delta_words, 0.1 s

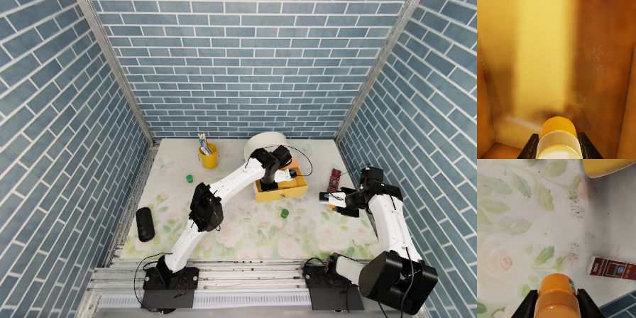R 399 726 363, -17 93 32, 16 -30 94, 32. L 137 736 464, 16 96 24, 16 21 -96, 32. Camera 881, 1 77 64, 100 -1 0

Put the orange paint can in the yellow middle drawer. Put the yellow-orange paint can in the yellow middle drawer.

R right 0 close 14 L up 2 away 8 tipaway 1 ccw 1 tipright 1 close 14
